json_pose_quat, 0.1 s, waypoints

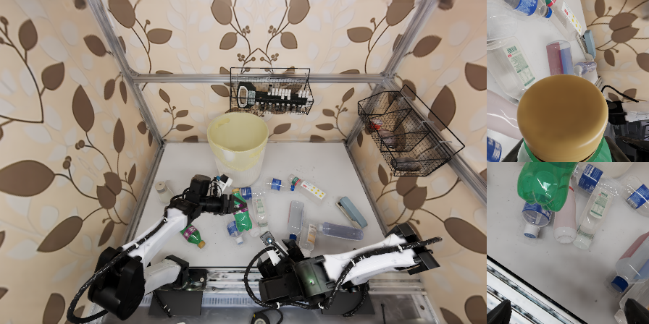R 58 -36 180, 66 27 -71, 52 -83 18, 92. L 219 76 184, 14 -88 -45, -28 -47 83, 57. Camera -132 56 891, 63 1 -78, 0 -100 -1
{"right": {"position": [0.058, -0.036, 0.180], "rotation": [0.026, -0.877, -0.288, -0.383], "gripper": 0.092}, "left": {"position": [0.219, 0.076, 0.184], "rotation": [0.507, 0.847, -0.086, 0.137], "gripper": 0.057}}

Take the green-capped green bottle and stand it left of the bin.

{"right": {"position": [0.058, -0.054, 0.182], "rotation": [-0.050, -0.817, -0.486, -0.306], "gripper": 0.093}, "left": {"position": [0.275, 0.123, 0.206], "rotation": [0.454, 0.830, -0.124, 0.299], "gripper": 0.047}}
